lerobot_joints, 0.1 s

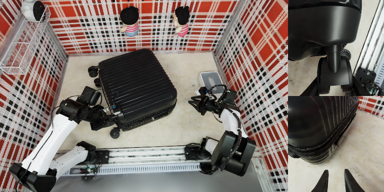R joints -24 62 30 -30 -61 -58, 255 -259 139, 58 69 -43, 76 -65 -3, 29. L joints -26 53 56 -77 13 45, 137 195 183, 15 -32 -93, -95 -31 -4, 45. Camera -166 17 930, 50 -1 -86, -4 -100 -1
{"right_j1.pos": -24.3, "right_j2.pos": 61.6, "right_j3.pos": 29.7, "right_j4.pos": -30.4, "right_j5.pos": -60.8, "right_j6.pos": -57.6, "right_grip.pos": 32, "left_j1.pos": -25.6, "left_j2.pos": 52.9, "left_j3.pos": 56.3, "left_j4.pos": -76.6, "left_j5.pos": 13.4, "left_j6.pos": 44.6, "left_grip.pos": 49}

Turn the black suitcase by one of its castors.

{"right_j1.pos": -24.3, "right_j2.pos": 61.6, "right_j3.pos": 29.7, "right_j4.pos": -30.4, "right_j5.pos": -60.8, "right_j6.pos": -57.6, "right_grip.pos": 33, "left_j1.pos": -14.6, "left_j2.pos": 56.4, "left_j3.pos": 55.4, "left_j4.pos": -78.6, "left_j5.pos": 16.2, "left_j6.pos": 73.7, "left_grip.pos": 0}
